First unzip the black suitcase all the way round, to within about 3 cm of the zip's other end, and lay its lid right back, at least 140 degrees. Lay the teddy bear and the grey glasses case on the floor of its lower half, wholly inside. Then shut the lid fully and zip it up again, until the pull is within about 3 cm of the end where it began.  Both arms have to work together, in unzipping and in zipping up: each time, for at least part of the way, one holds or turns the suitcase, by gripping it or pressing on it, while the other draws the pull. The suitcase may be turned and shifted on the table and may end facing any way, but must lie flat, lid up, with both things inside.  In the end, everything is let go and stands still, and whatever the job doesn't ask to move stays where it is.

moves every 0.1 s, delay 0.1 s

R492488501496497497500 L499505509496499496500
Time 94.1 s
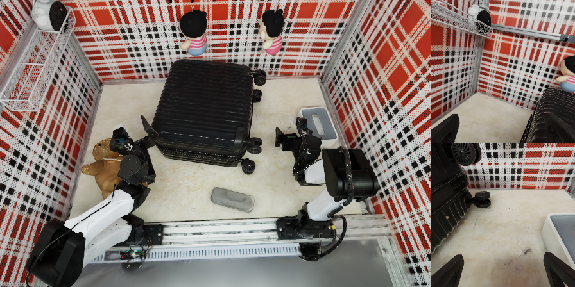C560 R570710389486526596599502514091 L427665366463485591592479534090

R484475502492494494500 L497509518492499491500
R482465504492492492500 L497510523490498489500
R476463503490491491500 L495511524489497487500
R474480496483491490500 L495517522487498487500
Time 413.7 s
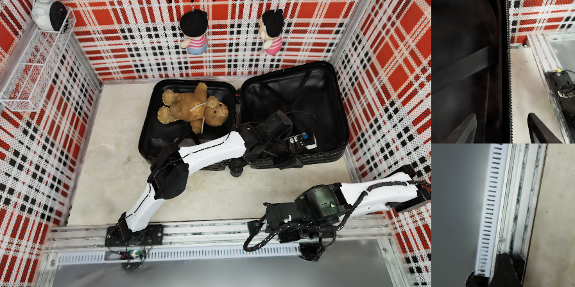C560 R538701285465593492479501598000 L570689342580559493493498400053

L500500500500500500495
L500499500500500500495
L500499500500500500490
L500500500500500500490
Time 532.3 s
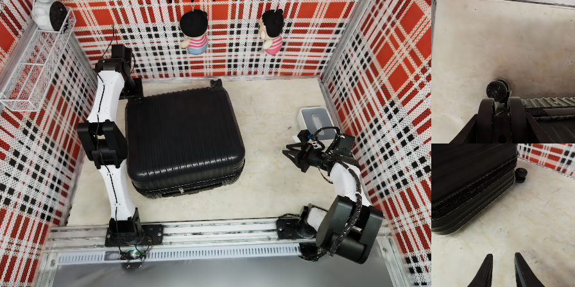C560 R561701358429544555561501579027 L415691415489593536598505518044

L577499518506542491490
L573500516506541492490
L571500515506540492490
L578499518507543492490
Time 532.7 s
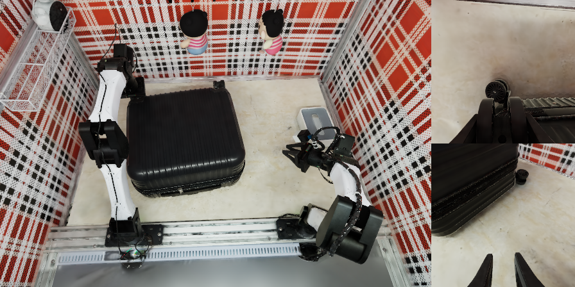C560 R561701358429544555561501579027 L418691417491592537599504515044

L578498518507543492490
L577499518507543492490
L575500517507542493490
L572500515506541493490
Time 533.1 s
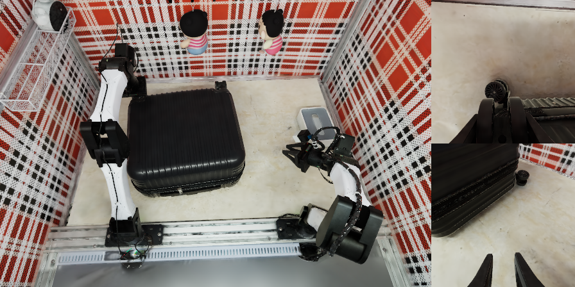C560 R561701358429544555561501579027 L419691418493592538599503512044

L571499514506540493490
L577498517507543493490
L576498516507543493490
L574496514507542493490
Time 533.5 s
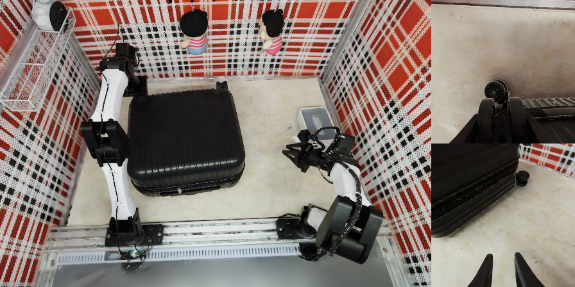C560 R561701358429544555561501579027 L420691418494592538599502511044

L572496512507541493490
L576498515508543494490
L576498515508543494490
L575499516507542494490
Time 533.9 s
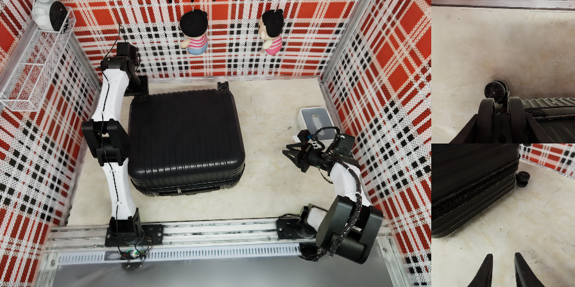C560 R561701358429544555561501579027 L421691419495592538600502509044

L574499515507542494490
L573497514507542494490
L571499513507541494490
L574498515508542494490
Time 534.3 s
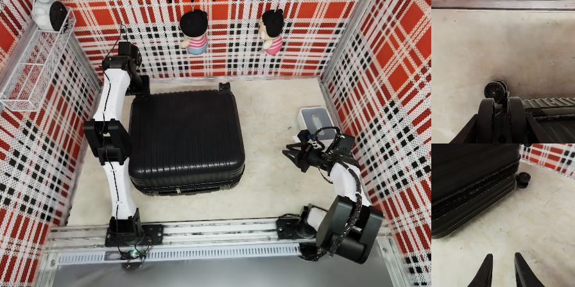C560 R561701358429544555561501579027 L423691420496592539600502507044

L574499514508542494490
L573498514508542494490
L572498514508541494490
L572498513508541494490
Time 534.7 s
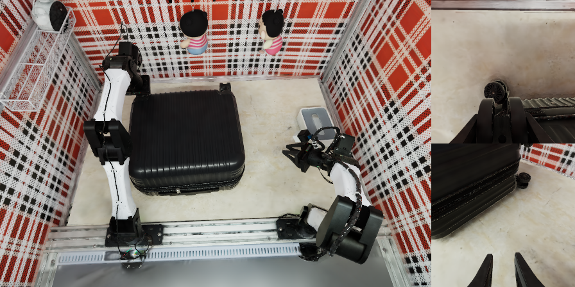C560 R561701358429544555561501579027 L423691420496592539600501507044

L572498513508541494490
L572497513508541494490
L572497513508541494490
L572497513508541494490
L572497513508541494490
L572497513508541494490
L572496512508541494490
L571496512508541494490
L571496512508541494490
L500500500500500500490
hold
L503500500
L505500501
R484482504502497502500 L506500501
R468464507503493503500 L506500501
R452450508504491502500 L506500501
R448444510504492500500 L505500501
R447447507503495499500 L505500501
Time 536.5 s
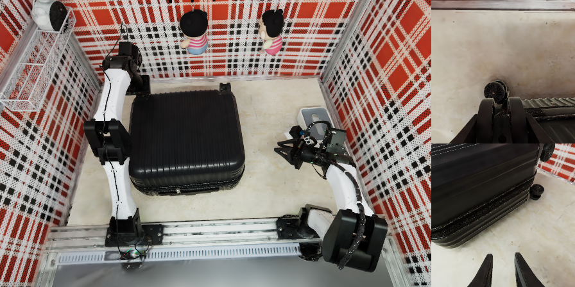C560 R549692358422542547552501585027 L423691420496592539600501507044

R447453504501499499500 L505500500
R454462503501503499500 L504500500
R461468504502506499500 L504500501
R467471506503509499500 L504500501
